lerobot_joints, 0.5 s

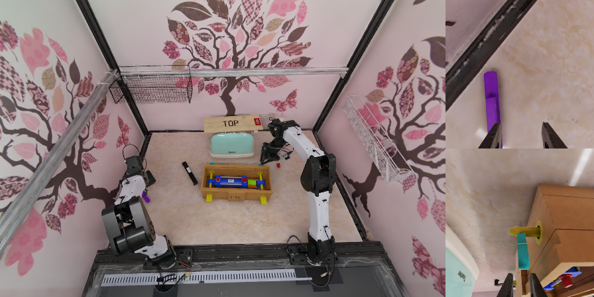R joints 13 129 120 -81 -23 100, 413 -144 117, -8 39 -92, -100 -7 6, 17. L joints 23 86 52 -27 -5 -14, 322 459 87, 42 28 -87, 62 -79 4, 37. Camera -128 71 888, 64 -1 -77, -2 -100 -1
{"right_j1.pos": 13.1, "right_j2.pos": 128.9, "right_j3.pos": 120.1, "right_j4.pos": -81.1, "right_j5.pos": -23.3, "right_j6.pos": 99.5, "right_grip.pos": 18, "left_j1.pos": 23.2, "left_j2.pos": 85.8, "left_j3.pos": 52.3, "left_j4.pos": -27.2, "left_j5.pos": -5.5, "left_j6.pos": -14.4, "left_grip.pos": 40}

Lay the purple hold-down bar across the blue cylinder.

{"right_j1.pos": 13.1, "right_j2.pos": 128.9, "right_j3.pos": 120.1, "right_j4.pos": -81.1, "right_j5.pos": -23.3, "right_j6.pos": 99.5, "right_grip.pos": 17, "left_j1.pos": 27.5, "left_j2.pos": 83.7, "left_j3.pos": 49.2, "left_j4.pos": -26.2, "left_j5.pos": -6.7, "left_j6.pos": -12.4, "left_grip.pos": 41}
